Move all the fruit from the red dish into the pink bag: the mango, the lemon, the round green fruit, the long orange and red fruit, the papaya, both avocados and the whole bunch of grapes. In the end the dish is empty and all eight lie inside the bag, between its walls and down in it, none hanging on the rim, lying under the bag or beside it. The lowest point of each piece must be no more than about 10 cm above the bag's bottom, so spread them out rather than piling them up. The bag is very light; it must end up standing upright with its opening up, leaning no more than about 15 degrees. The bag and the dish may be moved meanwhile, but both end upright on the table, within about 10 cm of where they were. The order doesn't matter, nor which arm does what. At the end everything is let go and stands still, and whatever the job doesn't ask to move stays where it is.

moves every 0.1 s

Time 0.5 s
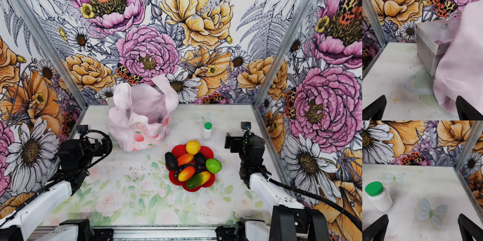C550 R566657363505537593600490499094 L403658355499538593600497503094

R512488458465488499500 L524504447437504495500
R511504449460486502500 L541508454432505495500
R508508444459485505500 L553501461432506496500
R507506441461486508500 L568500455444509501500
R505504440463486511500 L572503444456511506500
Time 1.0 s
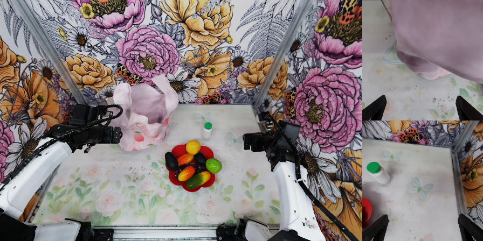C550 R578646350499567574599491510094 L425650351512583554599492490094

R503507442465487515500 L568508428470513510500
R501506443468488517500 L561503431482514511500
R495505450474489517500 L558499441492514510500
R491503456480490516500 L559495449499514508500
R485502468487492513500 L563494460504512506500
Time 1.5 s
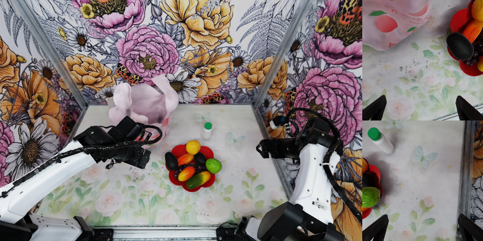C550 R586646336486585551599507515094 L454651327516592535593498464094

R483501479492493510500 L566495468507511505500
R484500488496495508500 L570497483510505503500
R487498493498496506500 L574498495512500502500
R490498496499497505500 L575500519515492500500
R491497497499498505500 L574502536516486498500
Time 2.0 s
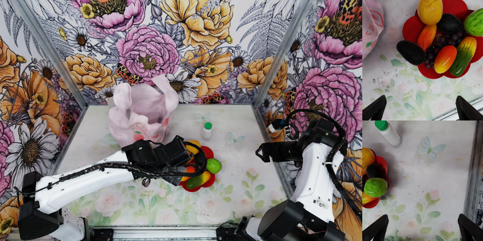C550 R583646331479587544597514519094 L490652318517589541586506450094

R493498498500498504500 L565509552516481497500
R495499498500499503500 L558515560516478497500
R497500499 L543525558514480498500
L531532554512482498500
L513534544508485499500
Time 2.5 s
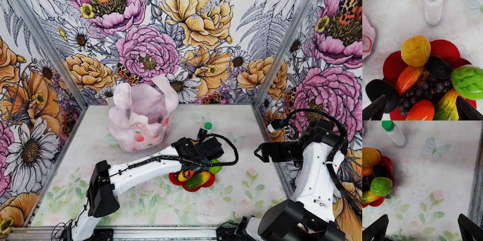C550 R581646331476587544596517520094 L512663335511583555594510467094

L505530538506488499500
L501515526505492499500
L501503517505495498500
L501496510505496499500
L500496508504497499500
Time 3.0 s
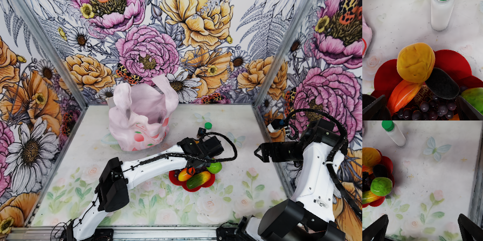C550 R581646331476587544596517520094 L514671343507581558596510475094

L499496506503497500500
L498497506503497500500
L498498505503497501500
L498501503
L498503502
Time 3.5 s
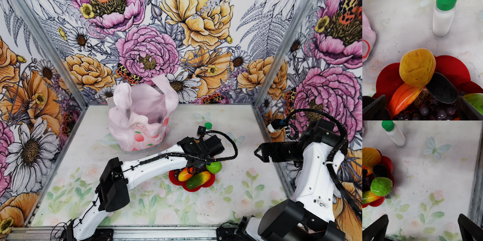C550 R581646331476587544596517520094 L514670344507579561597509478094

L498504500
L498503499
L498502499
hold
hold
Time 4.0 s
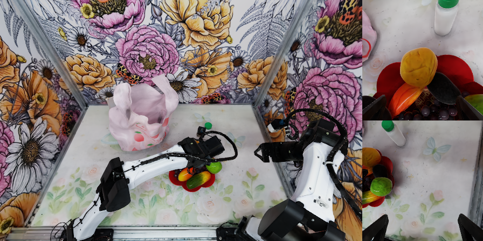C550 R581646331476586544596517520094 L514671344505579561597511478094

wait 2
L500510514
L500520528
L501531537
L503536540
L506528528499503498500
L511517518499504496500
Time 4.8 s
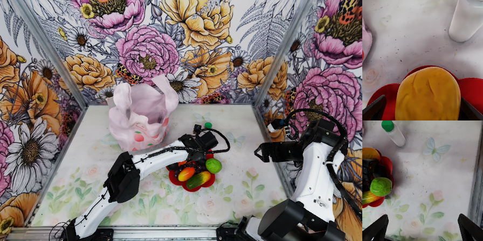C550 R581646331476586544597517520094 L511683357500579561597514482094

L513506509500504495500
L513502506500504495500
L510502504500504496500
L508503503499503497500
L507503502499503498495
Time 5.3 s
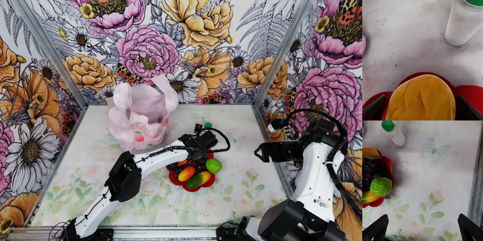C550 R581646331476586544596517520094 L513684359503579562597512480094

L506503501499503498495
L505503501499503498492
L505502501499502498492
L504502500499502499492
L502502500499501500492
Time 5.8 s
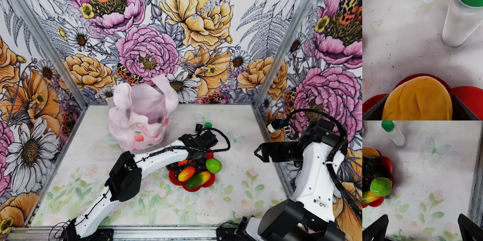C550 R581646331476586544596517520094 L514684359505579561597511479082

L501502500499501500492
L501501500500500500492
L501499500500500500492
L501499500500500500492
L501499500500500500495
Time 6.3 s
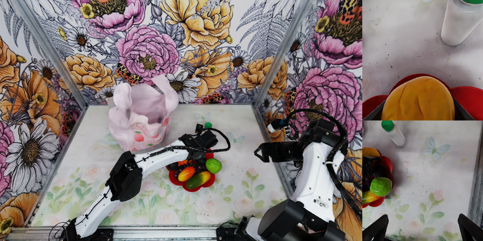C550 R581646331476587544596517520094 L514685359505579561597510478072

L500499500500500500495
L499487499501500499506
L498474499502500498500
L494450497502499494500
L491428495503499491500
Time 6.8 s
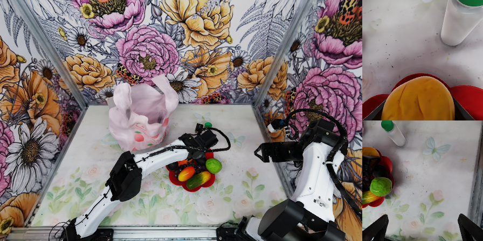C550 R581646331476587544597517520094 L514683359505580560597510478072

L484406491502498486500
L478390490501497481500
L470389486499495478500
L463398481496495477500
L457411479493494479500
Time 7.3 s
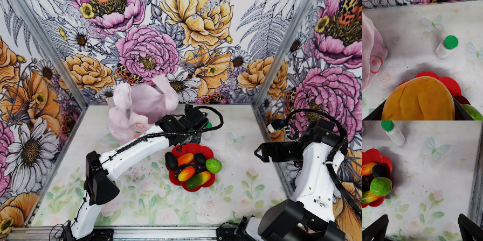C550 R581646331476587544597517520094 L505648356520577561598489481072

L455421480491494480500
L452431494494493482500
L448437507498492484500
L445454526502489487500
L446467539505488489500
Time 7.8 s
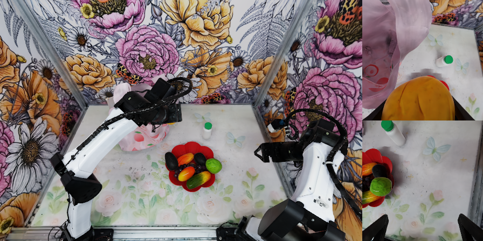C550 R581646331476587544597517520094 L485626363527574561595470495072

L453481543505489490500
L461486544505490489500
L471490536505493489500
L479492531504496490500
L492495519503499493500
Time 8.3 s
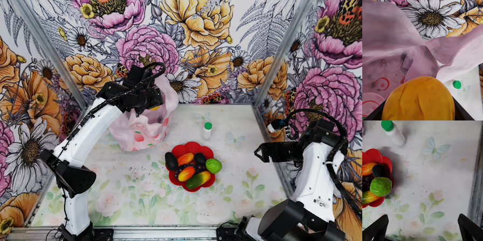C550 R581646331476587544597517520094 L469625379523570567592462508072

L501494509503501495500
L507495503503502496500
L507494501502502497500
L506495500502502498500
L506496500
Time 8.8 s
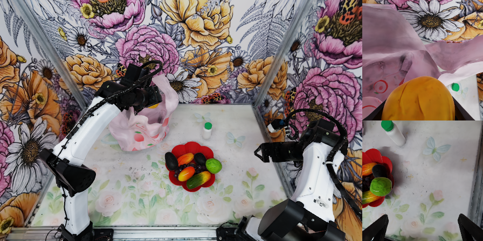C550 R581646331476587544597517520094 L468625381525569568591458508072

L504496500
L503497500
L502498499
L501499498
L500499498
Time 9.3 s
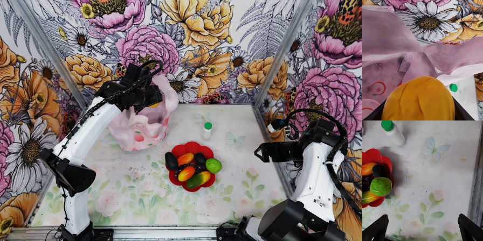C550 R581646331476587544597517520094 L468624382527568569590457507072

L500499498
L500498498
L500498498
L499497499
L499497499
L498497499
L498497499
L499498499
L499497499
L499498499
L499498499
L499498499
L499498499
L499498499
L490503503501503508500
L482508508503507517500
L472518511503512529500
L464527515502516537500
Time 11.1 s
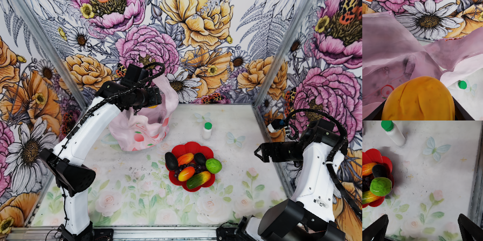C550 R581646331476587544597517520094 L466625382523569568596471497072

L461536514499519543500
L462545512495521546500
L467554509490524547500
L470561506486526547500
L470562503483527546500
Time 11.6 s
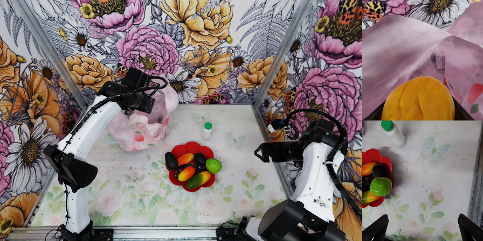C550 R581646331476587544597517520094 L454635384505578562593519469072

L469559500482528544500
L467557497479528542500
L466558495477528541500
L464561492473529539500
L462560490471529537500
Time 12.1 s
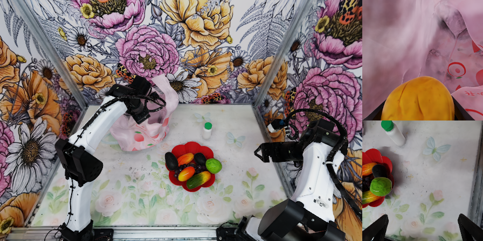C550 R581646331476587544597517520094 L445649383486587547559545434072

L459561485467528534500
L457562482464528533500
L457568480463526529500
L458571479462525526500
L463571481466519520500
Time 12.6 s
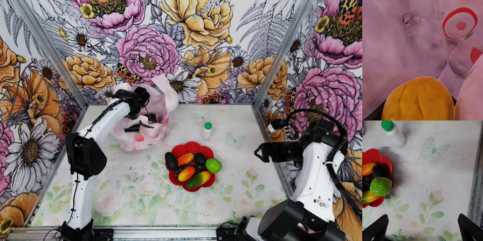C550 R581646331476587544597517520094 L432667379467592522520530407072

L469569485471515515500
L478557489478509511500
L485545492484506507500
L489533495490503505500
L490527494492501504500
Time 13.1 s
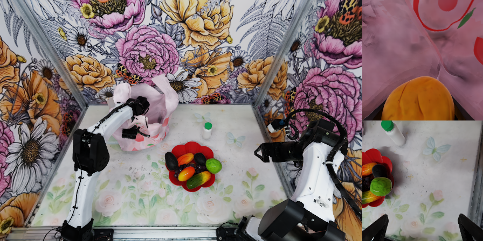C550 R581646331476587544597517520094 L427681378461592511507515401072

L490524494492500504500
L490520494493499504500
L490520494493499504514
L491520493493498504511
L491520493493498504506
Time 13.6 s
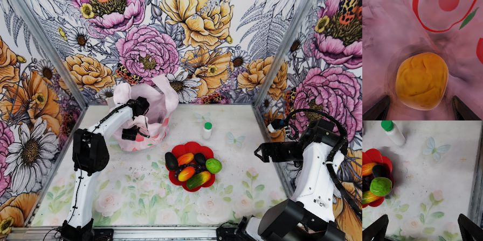C550 R581646331476587544597517520094 L427681379461592511506515401084

L491520492493498504500
L491520492492498504500
L491518492493499503500
L493513493494499502500
L496504495497499501500
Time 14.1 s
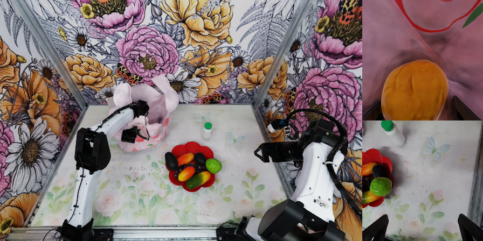C550 R581646331476587544597517520094 L425687377459591506507509401084

L500498498
L501498499
L501498500
L502498501
L502498501
L502498501
L502498502
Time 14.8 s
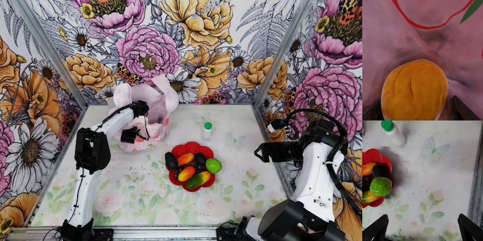C550 R581646331476587544597517520094 L424687376458591504507508401084

L502498502
L501499501
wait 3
L504486499502501499500
L508470499505501498500
L518447504513499494500
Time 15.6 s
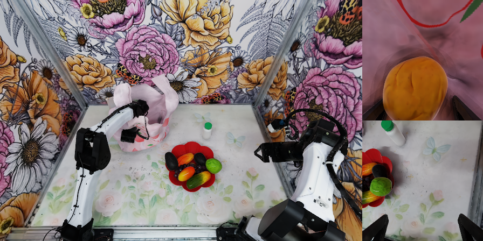C550 R581646331476587544597517520094 L425685377458591505508509401084

L529424510522497489500
L541414519530494482500
L548413524534492475500
L550420523534491470500
L551428521532491466500
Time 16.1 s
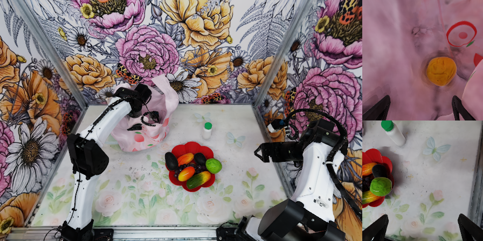C550 R581646331476587544597517520094 L439660383476591533519538409084

L552425515529493463495
L555417509528495460495
L555411496525498459492
L556406486522501458492
L559417468514505460492
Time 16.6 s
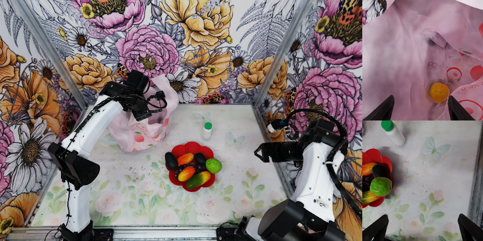C550 R581646331476587544597517520094 L456636382510583555543546422072

L562432454506508462492
L561459439494511469493
L558478430485513474500
L547494424476513481500
L537503418469512486500
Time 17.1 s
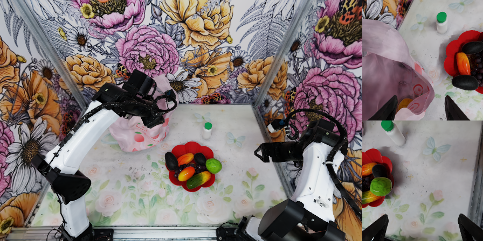C550 R581646331476587544597517520094 L477627359540582540543521412064

L528515419464509490500
L525522421462506492500
L522543436463500493500
L520560447464495494500
L520558461470492492500
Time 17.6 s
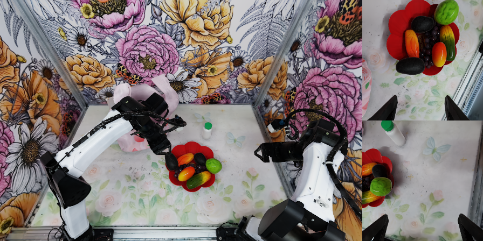C550 R581646331476587544597517520094 L483646335541591498542479412064

L526543474478490487500
L532523483486492484500
L534512486490493483500
L529496492496496484500
L521489496499498487500
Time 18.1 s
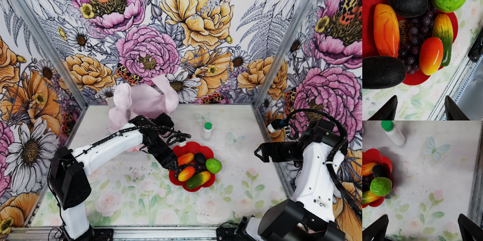C550 R581646331476587544597517520094 L489666325546586478551455427064

L514484499502500489500
L511483500502501490500
L508484498502502492500
L507485498502502492500
L505486498502501493500
